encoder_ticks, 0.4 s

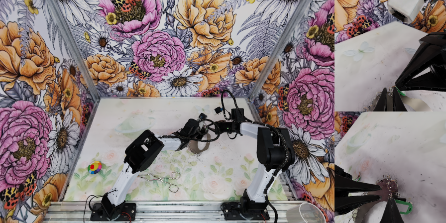R joints -2 110 63 -10 -50 -13, 424 -191 79, 39 75 -54, 58 -65 -48, 1. L joints -48 131 83 26 -2 -2, 423 -156 90, 65 -66 -38, -71 -71 1, 9. Camera -138 58 886, 65 0 -76, 0 -100 0
2023,3300,2760,1939,1481,1899,1,1503,3534,2989,2345,2025,2021,9

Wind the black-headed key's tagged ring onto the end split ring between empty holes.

2034,3262,2743,1973,1514,1870,0,1501,3555,2960,2420,2020,2029,9
